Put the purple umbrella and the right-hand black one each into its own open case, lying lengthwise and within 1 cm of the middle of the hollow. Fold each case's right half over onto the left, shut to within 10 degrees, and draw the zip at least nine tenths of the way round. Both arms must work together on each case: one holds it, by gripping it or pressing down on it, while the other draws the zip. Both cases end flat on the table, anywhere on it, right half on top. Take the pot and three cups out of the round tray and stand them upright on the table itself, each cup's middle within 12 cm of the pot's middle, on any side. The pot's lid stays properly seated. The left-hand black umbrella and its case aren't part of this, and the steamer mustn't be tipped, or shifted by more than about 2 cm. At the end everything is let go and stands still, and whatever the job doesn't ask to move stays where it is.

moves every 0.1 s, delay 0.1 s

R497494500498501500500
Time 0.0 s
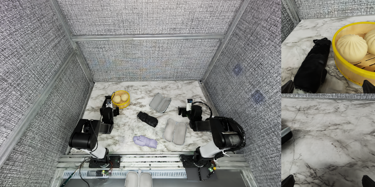C551 R585711382493546588600500508092 L431705380478535591597514518093

R495488499495502501500
R494480500494503501500
R492475502493504501500
R492479499491505501500
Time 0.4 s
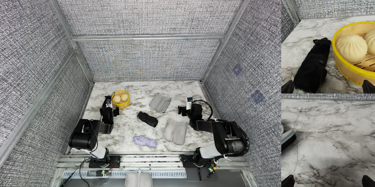C551 R583704383493548588600501507092 L431705380478535591597514518093

R493486495487506501500
R494488493486507501500
R493488493485507501500
R491487493485508502500
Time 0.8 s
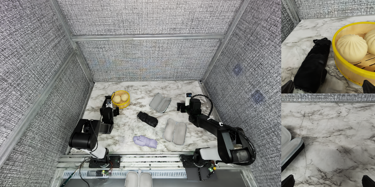C551 R579697383495555583600502504092 L431705380478535591597514518093

R490487492484508502500
R489488491483509501500
R489489490483509501500
R487492489481510501500
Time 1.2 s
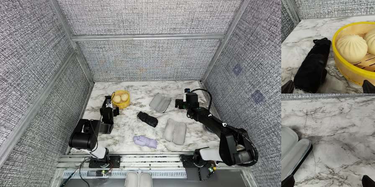C551 R574690383497564576600505499092 L431705380478535591597514518093

R487497488480510501500
R486500487479511500500
R486499486478511500500
R486499486478511500500
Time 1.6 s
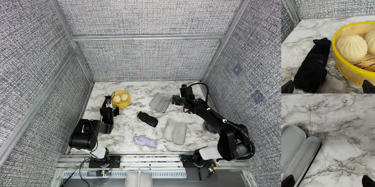C551 R567686382500576565599507492092 L431705380478535591597514518093

R486498486478511500500
R486498484478511499500
R485498483478511499500
R485498482478511499500
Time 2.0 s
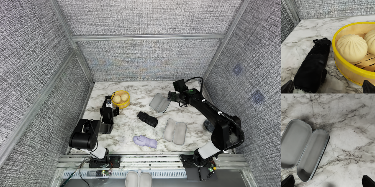C551 R559682382502586551598508483092 L431705380478535591597514518093

R486498482478511498500
R493501482482508498500
R494502482483507498500
R495503481484506498500
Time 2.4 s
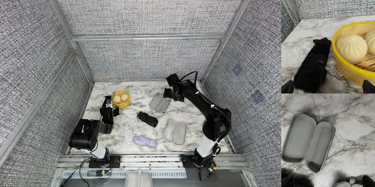C551 R554680381505592538597506475092 L431705380478535591597514518093

R491500485486506499500
R493502486488504499500
R495503486488504499500
R496502487489503499500
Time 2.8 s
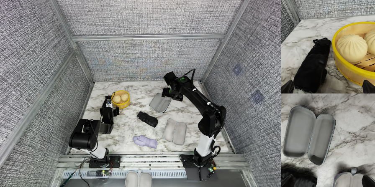C551 R551679380505595530596504471092 L431705380478535591597514518093

R494501489489503499500
R493501488489503499500
R493501488490503499500
R497503488491502498500
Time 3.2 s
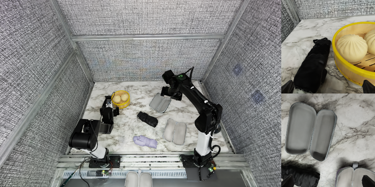C551 R549677380505597525595504468092 L431705380478535591597514518093

R500505488492501498500
R501505490494501498500
R501505492495501498500
R501505493495501498500
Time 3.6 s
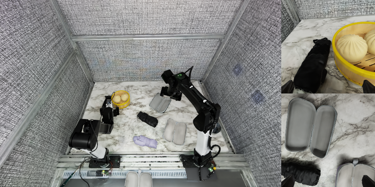C551 R549677378505597522594503467092 L431705380478535591597514518093

R500504494496500498500
R500502496
R500500498
hold
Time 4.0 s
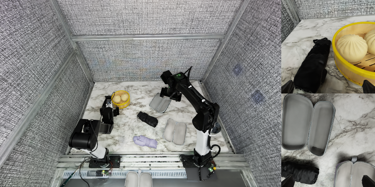C551 R549678377507598519594500467092 L431705380478535591597514518093

hold
hold
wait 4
R493503490501493500500
R486507480501485500500
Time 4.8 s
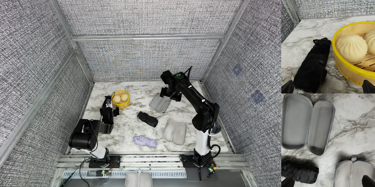C551 R548679377507598518594500467092 L431705380478535591597514518093

R481509470501478500500
R478503469503474502500
R478498472505474504500
R478499473505474504500
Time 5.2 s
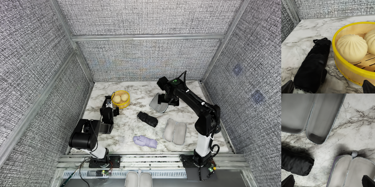C551 R543684366505599516599497489092 L431705380478535591597514518093

R477502472505473504500
R477504471504473503500
R477504471504473504500
R477503472504473504500
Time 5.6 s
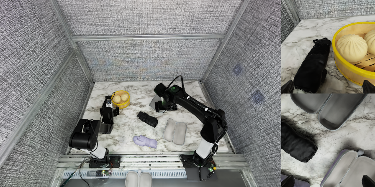C551 R536687355499598517599498515092 L431705380478535591597514518093

R477503472504473504500
R477504471503473504500
R477505470503473504500
R478505470503473504500
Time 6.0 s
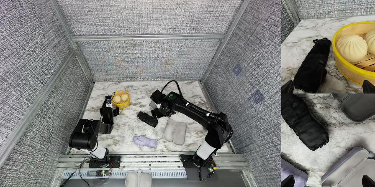C551 R529690346493598517591499541092 L431705380478535591597514518093

R478505470503473504500
R478504470503473504500
R478505470503473504500
R478505469502473504500
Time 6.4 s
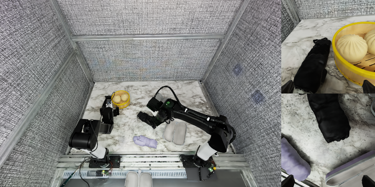C551 R522693335489598515577499563092 L431705380478535591597514518093

R478505469502473504500
R478505469502473505500
R478506468502473505500
R478506468502473505500
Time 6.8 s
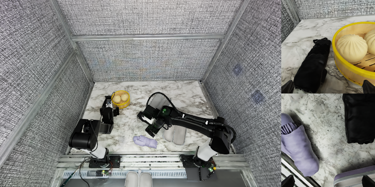C551 R516696325485598512558499582092 L431705380478535591597514518093

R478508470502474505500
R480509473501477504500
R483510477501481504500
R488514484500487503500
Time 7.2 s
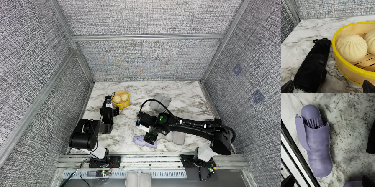C551 R510698316480598509537499593092 L431705380478535591597514518093

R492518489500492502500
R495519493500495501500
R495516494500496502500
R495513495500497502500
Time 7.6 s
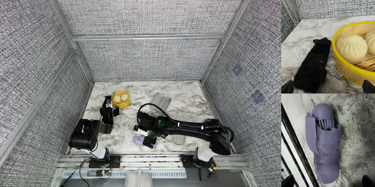C551 R508703314480598508532499595092 L431705380478535591597514518093

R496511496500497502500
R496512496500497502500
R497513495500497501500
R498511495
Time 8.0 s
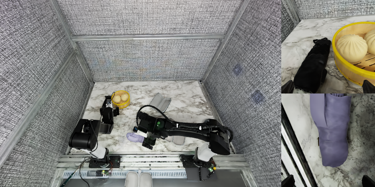C551 R507705313479597508531499595092 L431705380478535591597514518093

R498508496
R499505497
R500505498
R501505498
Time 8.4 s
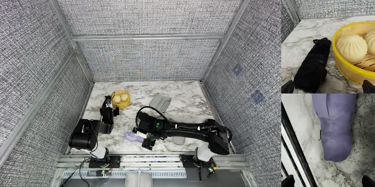C551 R506706313479597508530499595092 L431705380478535591597514518093

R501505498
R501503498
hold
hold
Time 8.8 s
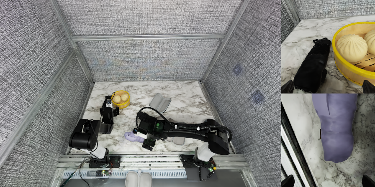C551 R507708312479597507530499595092 L431705380478535591597514518093

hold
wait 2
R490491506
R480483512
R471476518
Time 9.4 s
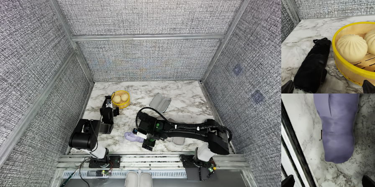C551 R505706313478597507528499596092 L431705380478535591597514518093

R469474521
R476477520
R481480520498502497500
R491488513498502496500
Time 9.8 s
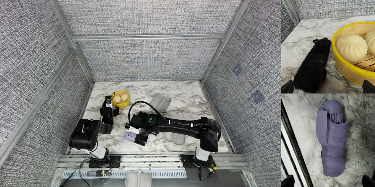C551 R492698318475596508528499596092 L431705380478535591597514518093

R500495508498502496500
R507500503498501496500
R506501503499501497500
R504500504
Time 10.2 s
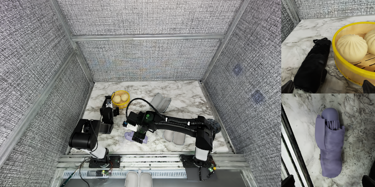C551 R492696319476597507528500596092 L431705380478535591597514518093

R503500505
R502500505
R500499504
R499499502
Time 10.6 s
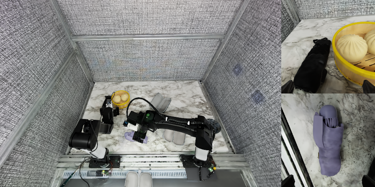C551 R493697320478597507529500596092 L431705380478535591597514518093

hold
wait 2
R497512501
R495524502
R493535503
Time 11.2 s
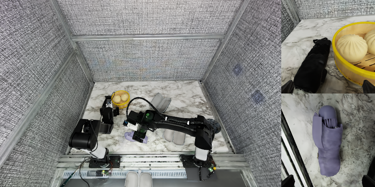C551 R492698320477597507529500596092 L431705380478535591597514518093

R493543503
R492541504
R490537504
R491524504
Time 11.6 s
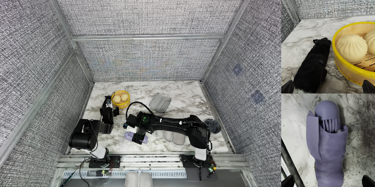C551 R490710321480598506529500596092 L431705380478535591597514518093

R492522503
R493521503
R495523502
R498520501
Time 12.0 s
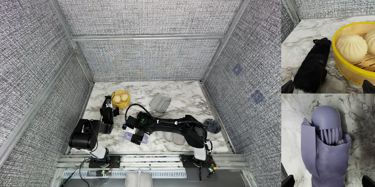C551 R488715322478597507529500596092 L431705380478535591597514518093

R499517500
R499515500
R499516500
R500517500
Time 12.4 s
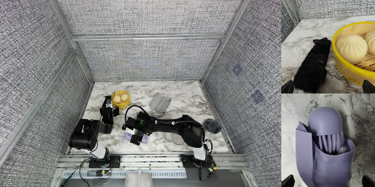C551 R487718322477597507529500596092 L431705380478535591597514518093

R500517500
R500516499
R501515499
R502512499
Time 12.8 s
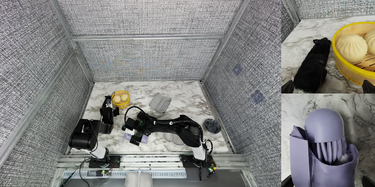C551 R486721323477597507529500596092 L431705380478535591597514518093

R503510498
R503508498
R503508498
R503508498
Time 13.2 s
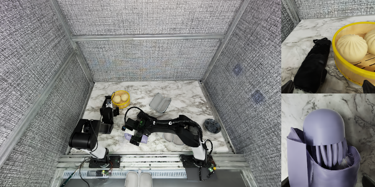C551 R486722323477597507529500596092 L431705380478535591597514518093

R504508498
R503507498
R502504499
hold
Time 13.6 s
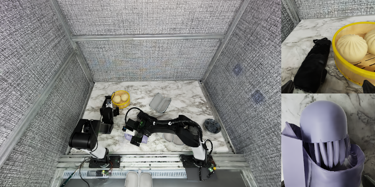C551 R487724322478597507529500596092 L431705380478535591597514518093

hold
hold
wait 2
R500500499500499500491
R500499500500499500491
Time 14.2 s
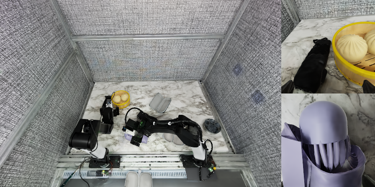C551 R487724322478597507529500596089 L431705380478535591597514518093

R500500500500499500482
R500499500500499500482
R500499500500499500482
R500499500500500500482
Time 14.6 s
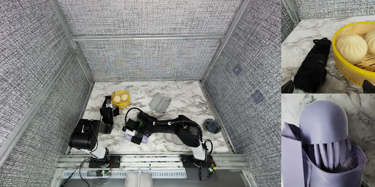C551 R487724322478597507528500596063 L431705380478535591597514518093

R500499500500500500482
R500499500500500500482
R500499500500500500482
R500499500500500500482
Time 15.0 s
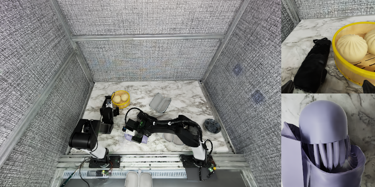C551 R487724322478597507528500596052 L431705380478535591597514518093

R500499500500500500491
R500499500500500500491
R500478500500500500491
R500456500
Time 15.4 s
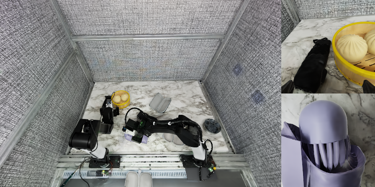C551 R487724322478597507528500596052 L431705380478535591597514518093

R499435500
R495419502501500503490
R501413502502504504490
R511415502501508504490
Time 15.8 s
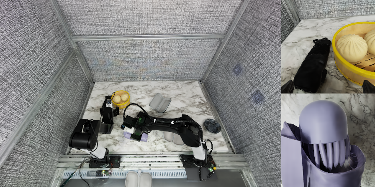C551 R485708323480598506528500596052 L431705380478535591597514518093

R525436502501515502490
R533454504500521501490
R537471507500526500490
R537481510501528500490
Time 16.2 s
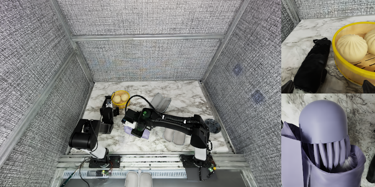C551 R492694322480598507541502591052 L431705380478535591597514518093

R536487510502529501490
R533487511503529502490
R531485512504529503490
R530483513505529504490
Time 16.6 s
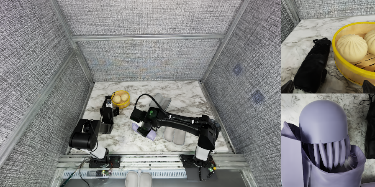C551 R503694324486598511562500578052 L431705380478535591597514518093

R531484513505529504490
R532486513505529504490
R531486513505529504490
R532487513504529503490
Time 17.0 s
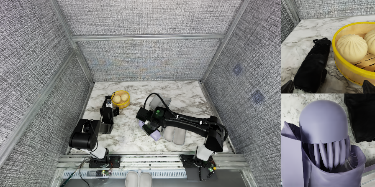C551 R513693326489598515580500560052 L431705380478535591597514518093

R532487513505529503490
R533488513505529502490
R534489512505529502490
R534489512505529502490
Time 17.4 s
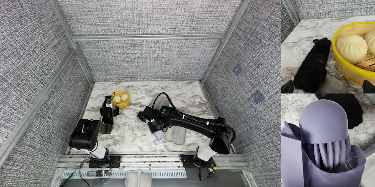C551 R521693328493598518593500537051 L431705380478535591597514518093

R535490511505529501490
R535489511505529501490
R535490511505529501490
R536490511505529500490
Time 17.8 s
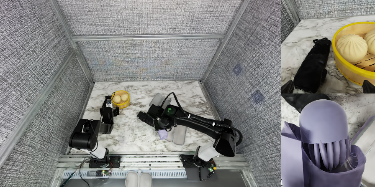C551 R531692330498598519599500512051 L431705380478535591597514518093

R537491510505529500490
R536491510505528500490
R538496509505528499490
R539499510505528499490
